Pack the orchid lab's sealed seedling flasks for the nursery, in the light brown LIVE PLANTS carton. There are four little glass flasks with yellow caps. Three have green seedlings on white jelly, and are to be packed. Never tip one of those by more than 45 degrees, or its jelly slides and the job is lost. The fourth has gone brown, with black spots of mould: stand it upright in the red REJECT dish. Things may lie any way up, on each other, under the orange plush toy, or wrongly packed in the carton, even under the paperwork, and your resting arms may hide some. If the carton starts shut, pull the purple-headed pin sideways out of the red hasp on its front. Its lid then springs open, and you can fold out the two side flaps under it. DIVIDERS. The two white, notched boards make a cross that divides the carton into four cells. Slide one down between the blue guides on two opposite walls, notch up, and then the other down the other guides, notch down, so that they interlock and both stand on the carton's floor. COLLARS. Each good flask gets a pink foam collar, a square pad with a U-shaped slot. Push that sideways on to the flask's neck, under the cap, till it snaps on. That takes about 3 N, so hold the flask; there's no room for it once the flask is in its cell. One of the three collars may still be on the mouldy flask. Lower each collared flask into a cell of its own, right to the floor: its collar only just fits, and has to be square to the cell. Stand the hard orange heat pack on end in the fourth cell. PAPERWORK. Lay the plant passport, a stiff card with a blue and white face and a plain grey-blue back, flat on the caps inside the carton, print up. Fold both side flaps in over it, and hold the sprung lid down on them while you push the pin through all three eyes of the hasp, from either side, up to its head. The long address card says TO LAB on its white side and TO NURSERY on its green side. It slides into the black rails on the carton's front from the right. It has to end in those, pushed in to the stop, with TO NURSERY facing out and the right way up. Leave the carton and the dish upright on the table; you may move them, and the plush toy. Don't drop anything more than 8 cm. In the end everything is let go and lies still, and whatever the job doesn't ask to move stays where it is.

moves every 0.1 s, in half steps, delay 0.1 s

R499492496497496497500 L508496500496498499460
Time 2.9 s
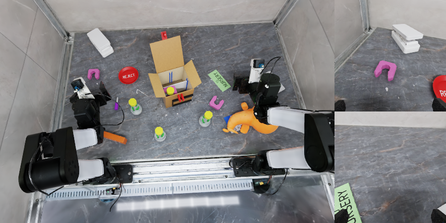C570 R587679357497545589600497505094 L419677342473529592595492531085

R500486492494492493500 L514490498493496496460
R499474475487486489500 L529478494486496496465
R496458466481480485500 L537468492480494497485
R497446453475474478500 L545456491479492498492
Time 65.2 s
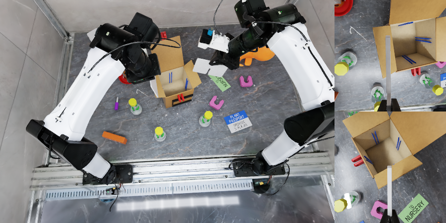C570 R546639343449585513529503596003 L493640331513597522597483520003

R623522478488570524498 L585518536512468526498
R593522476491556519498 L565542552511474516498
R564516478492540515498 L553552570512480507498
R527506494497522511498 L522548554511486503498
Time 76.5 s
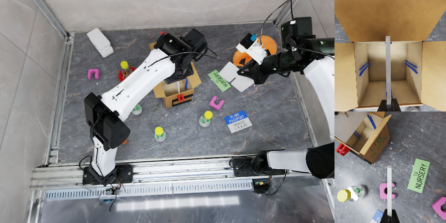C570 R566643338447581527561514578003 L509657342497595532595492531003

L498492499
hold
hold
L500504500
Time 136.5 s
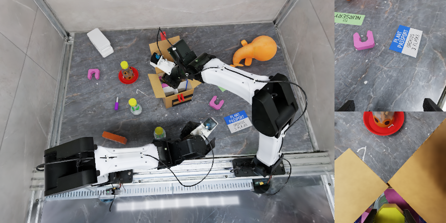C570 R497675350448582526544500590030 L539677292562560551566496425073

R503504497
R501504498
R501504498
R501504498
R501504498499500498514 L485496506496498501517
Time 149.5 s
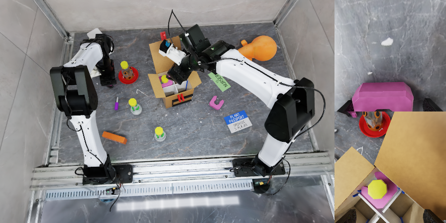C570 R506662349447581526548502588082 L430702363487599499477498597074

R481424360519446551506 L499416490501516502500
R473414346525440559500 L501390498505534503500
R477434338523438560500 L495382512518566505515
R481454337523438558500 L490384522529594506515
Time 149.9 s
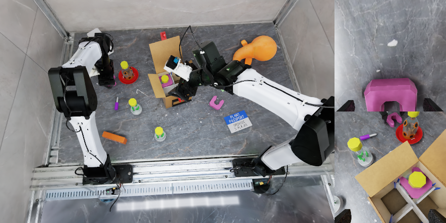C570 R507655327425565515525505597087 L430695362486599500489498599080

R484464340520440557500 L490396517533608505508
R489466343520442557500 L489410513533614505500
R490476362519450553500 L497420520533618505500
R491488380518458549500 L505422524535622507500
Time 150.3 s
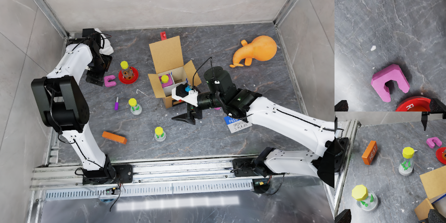C570 R507656304411545496497503600087 L426685360488598518537488592088

R490532422512470536500 L513430525537626506500
R491570453507482523500 L517438524540630507500
R492590477504490515500 L517448522541632507500
R494600485503494512500 L518454520543632506500
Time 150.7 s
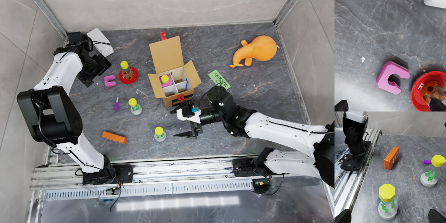C570 R507672295408536487486501599087 L425682358503595532585480549088

R494586487505496511500 L518460520543632504500
R495574489508496512500 L520464519542632503500
R493566490507496510500 L522460519542632503500
R495566489506498507500 L523464514542632501500
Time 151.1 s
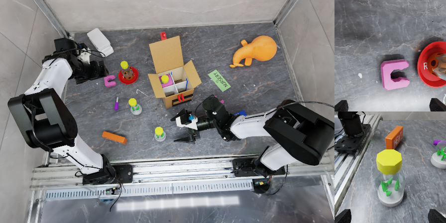C570 R508687295408537486486502599087 L423681358520591537598479500088

R481546493506500507500 L524474512542634501500
R468528497505502505500 L523482506541632499500
R468506499505504505500 L520492498539632499500
R476494503505504505500 L519498495537630498500
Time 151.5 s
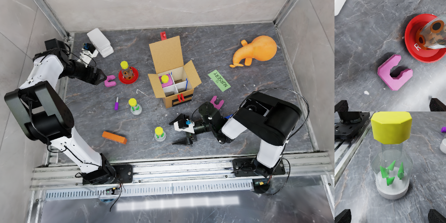C570 R504694294408536486485500599087 L421685359540587528576486436088

R490494501503504503500 L516502499536620496500
L514502504534608495500
R500502494 L528504504529584492500
R500504494 L542504503521564488500
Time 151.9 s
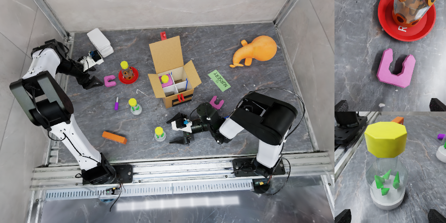C570 R503693295407534487486499599087 L419691360548586516538496407088

R500504494 L544500502515540487500
R502504493 L538496508513522486500
R502506493 L533486513511512487500
R505506495 L530480512509506487500
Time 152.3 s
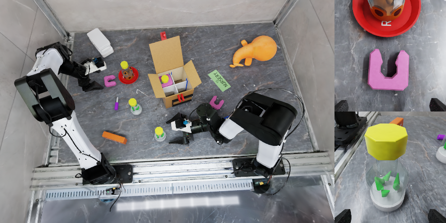C570 R503693294407535488487499599087 L420694359549586513527498404088

R503504497 L530480510506504486500
R503504497 L530480510506504486500
L529480508506504486500
L529480508506504486500
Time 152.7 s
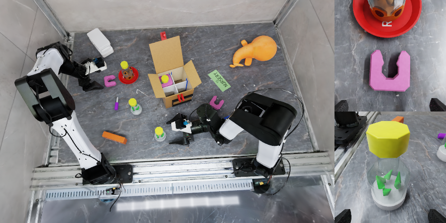C570 R503694294407535488487499599087 L421694359550586513527499404088

L527480507504504486500
L518484505503502489500
L509486504502500493500
L503490503
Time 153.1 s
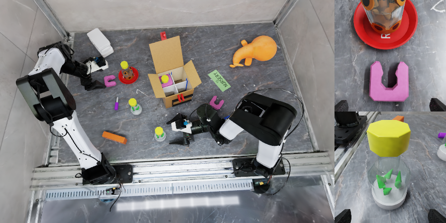C570 R503694294407535488487499599087 L424693360555582514526499403088

L499494504
L497494503
L497496503
hold
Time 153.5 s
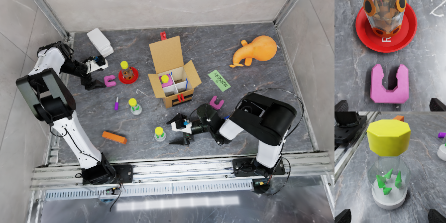C570 R503694294407535488487500599087 L424692361555582514526500403088

hold
hold
R484502501499502498500 L502518501501502502500
R466506499498504499500 L505534503501506502500
R445508497 L509552504501506502500
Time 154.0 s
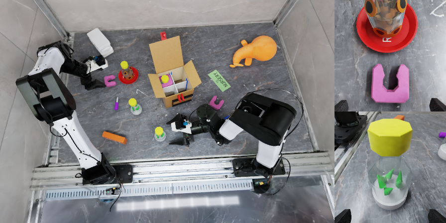C570 R502695293408536487486500599087 L424692361555582515525500403088

R431508499 L515568502498508501500
R441498504 L512560499
R459492510504504505500 L507546496498502501500
R479490514504504505500 L503528495
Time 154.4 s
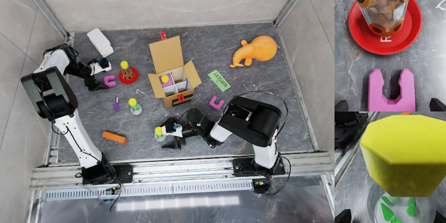C570 R493697291408537486486501599087 L426699361556582512523499403088

R487490514503504503500 L501520498
R489490512 L499516498
R489488512 L501514496
R490488509 L501514496
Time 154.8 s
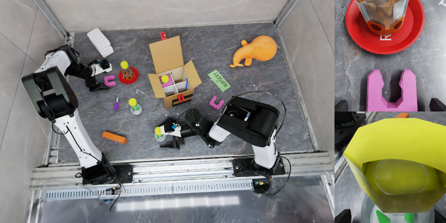C570 R493697291408537487487501599087 L426700362556582513523500403088

R490490509 L501514496
R491490507 L501512496
R495492505 L501510496
R499496502 L501508496
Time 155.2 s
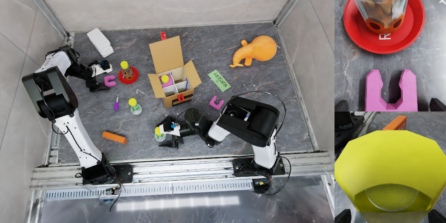C570 R492696292407536488488500599087 L426701361556582513523500403088

L499504498
hold
hold
R500498500500500500460 L498500501499500502460
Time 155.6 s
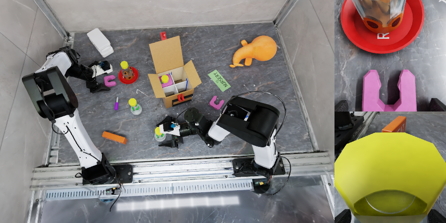C570 R492696292407536488488500599087 L427701361556582513523500403088

R500498500500500500460 L500500500499500502460
R500498500500500500460 L500500500499500502460
R500498500500500500460 L498500501498500501460
R500498500500500500460 L498500501500500500460
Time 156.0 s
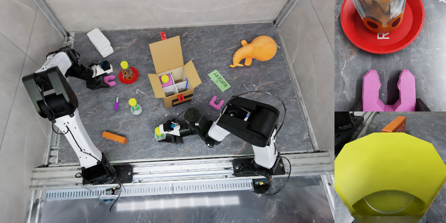C570 R492696292407536488488500599050 L427701361556582513523500403053

R500498500500500500460 L498500501500500500460
hold
hold
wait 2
L498474501
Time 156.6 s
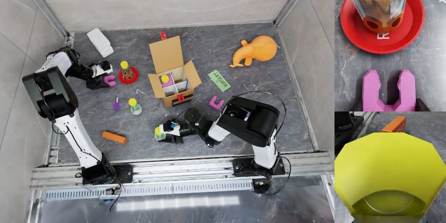C570 R492696292407536488488500599050 L427701361555582512523499403053

L500450500
L501420496
L504396491498500501490
L513372482502502499490
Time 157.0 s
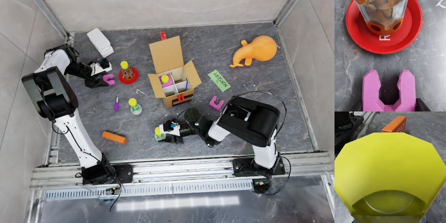C570 R492696292407536488488500599050 L426695361555583510523497403053

L520352476506502500490
L542356436504502499490
L559368402501500498490
L575390368497502497490
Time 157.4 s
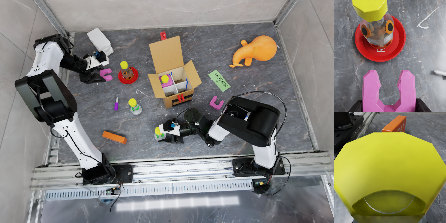C570 R492696292407536488488500599050 L430679355555583511522499402054

L577406355
L575424356501502498490
L572438357503502497490
L575452360
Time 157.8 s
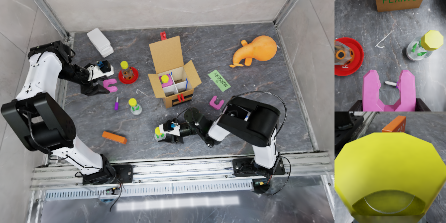C570 R492696292407536488488500599050 L442667332555583508520497402054

L578460364501500498490
L581472361501500496490
L580480357
L572502365503500495490
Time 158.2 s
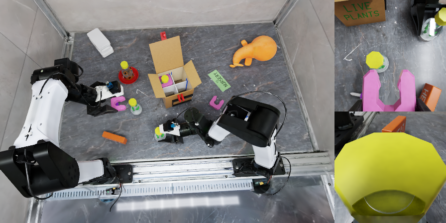C570 R492696292407536488488500599050 L455662309555583508517498401054

L567518377505498496490
L558548425508496498490
L552570471512494499490
L548582507510492499490
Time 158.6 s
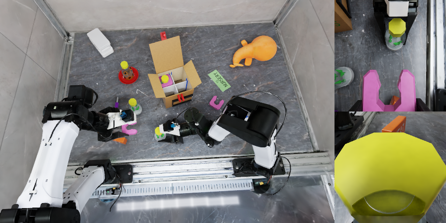C570 R492696292407536488488500599050 L465668290555583505513498401054

L548582524512490499490
L545564527513490496490
L543550525515488494490
L543530525513490494490
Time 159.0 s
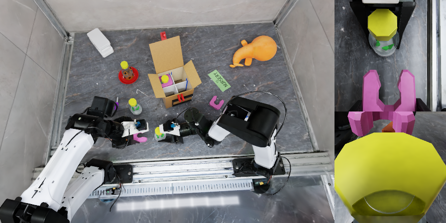C570 R492696292407536488488500599050 L472682289554584503513495401054

L544518525510492493490
L540506522510496493490
L530502518509498493490
L518498513509498493490
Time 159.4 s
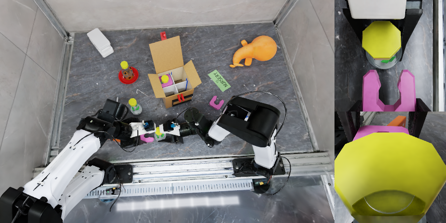C570 R492696292407536488488500599050 L478685290554584503513495401054

L510496514509498495490
L508496512511498495490
L507496510509498495490
L507496509509498495490
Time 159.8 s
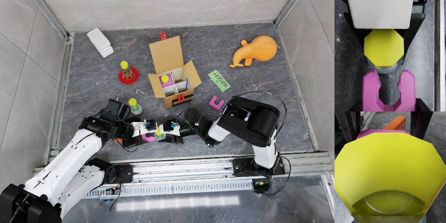C570 R492696292407536488488500599050 L479685290554584504514496401054

L504496507509500495490
L504496507509500495490
L504496505507500496490
L503498503
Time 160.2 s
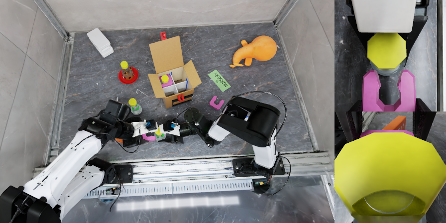C570 R492696292407536488488500599050 L479685291555583507514499401054

hold
hold
hold
hold
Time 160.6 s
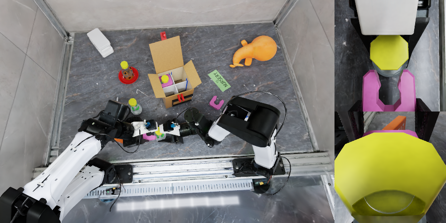C570 R492696292407536488488500599050 L479685291556583508515500401054

L506498498499502498490
L513498501501502496490
L517498501503504495490
L520498503502504493490
L515498502
L511498501
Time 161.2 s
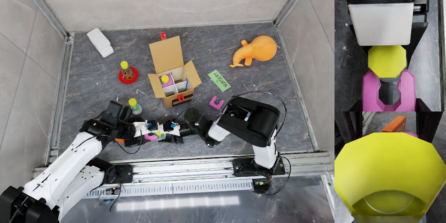C570 R492696292407536488488500599050 L481684292557581509513502401054

L508500498
L506500498
L506500498
L506500498
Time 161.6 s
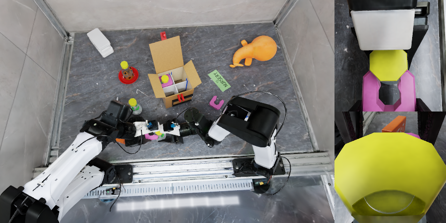C570 R492696292407536488488500599050 L482684292558581509513502401054

L504500499
hold
hold
hold
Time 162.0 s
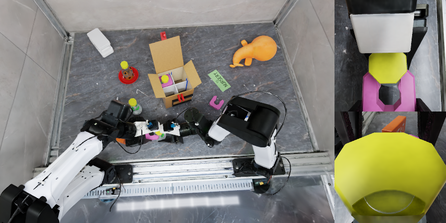C570 R492696292407536488488500599050 L482684292559581508513501401054

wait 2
L502500499
L506500500
L517498501
L524498504499498502490
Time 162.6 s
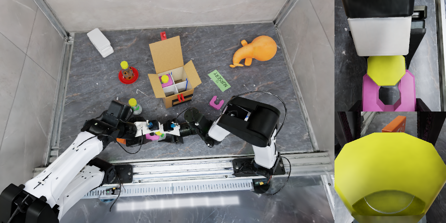C570 R492696292407536488488500599050 L483684291559580507511501401054

L529498506
L536498509
R497498503 L538498508
R497498503 L534498509
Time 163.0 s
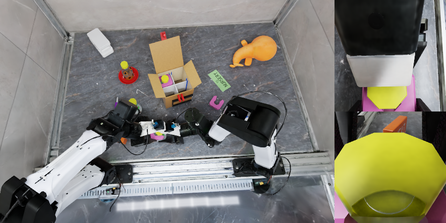C570 R492696292407536488487500599050 L489684292559580507512500401054

R497498503 L525498507
R497500503 L516500506
R497498505 L516500506
R497500503 L516500506
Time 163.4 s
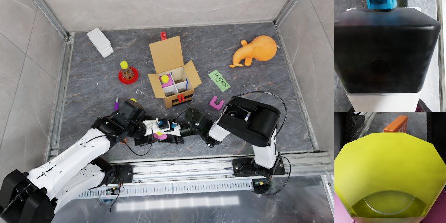C570 R492696292408536488487500599050 L490684292557582508514500401054

R497498505 L516498506
R497498503 L516496506505502496490
R497498503 L504496505505502496490
R497498503 L493498506
